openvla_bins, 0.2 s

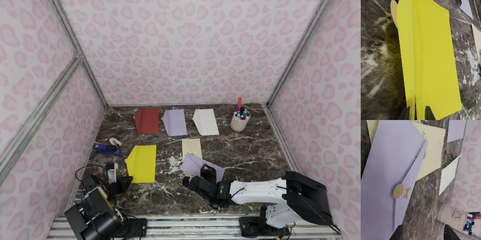R 121 244 837, -5 -29 96, -6 -95 -29, 41. L -259 300 875, 47 -16 87, 78 -38 -50, 17. Camera 890, 0 -63 -77

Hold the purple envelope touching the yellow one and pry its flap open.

128 128 128 128 128 128 116 120 127 116 127 128 127 50
